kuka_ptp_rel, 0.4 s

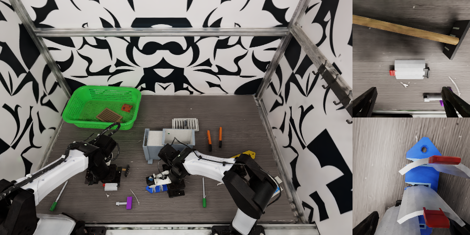R joints 48 98 58 -40 -13 -55, 189 -39 30, -6 27 -96, 97 23 1, 89. L joints -22 80 49 -58 1 -23, 198 219 60, -1 -1 -100, 2 -100 1, 87. Camera -108 -57 884, 62 -1 -79, -1 -100 1

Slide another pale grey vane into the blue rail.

R: PTP_REL {A1 -0.09, A2 0.48, A3 -0.85, A4 1.22, A5 -0.23, A6 -0.18}
R: GRIP(89.8)
L: GRIP(87.6)
